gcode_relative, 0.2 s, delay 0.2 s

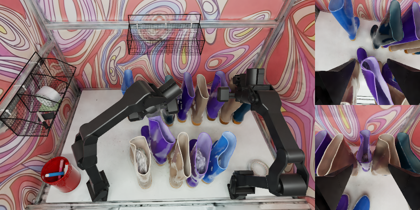R 351 -304 288, 76 0 -65, 0 -100 0, 86. L 236 59 302, 52 -3 -85, 12 -99 11, 76. Camera -208 43 874, 64 0 -77, -1 -100 -1

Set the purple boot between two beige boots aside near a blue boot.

T2 G91 G1 X1.2 Y0.2 Z-15.8 A1.9 B1.8 C1.3 S76.3
